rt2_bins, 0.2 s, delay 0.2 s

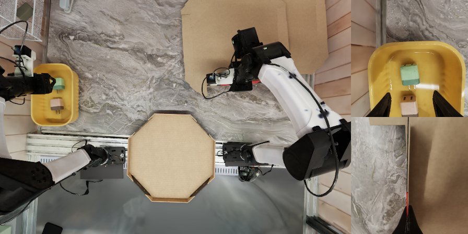R 278 -238 70, -4 -3 -100, 100 3 -4, 1. L 296 466 105, 33 7 -94, -2 -100 -9, 57. Camera 139 -13 739, 2 0 -100, -3 -100 0

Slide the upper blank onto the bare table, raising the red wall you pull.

0 123 151 127 124 127 128 255 128 128 128 128 128 128 96
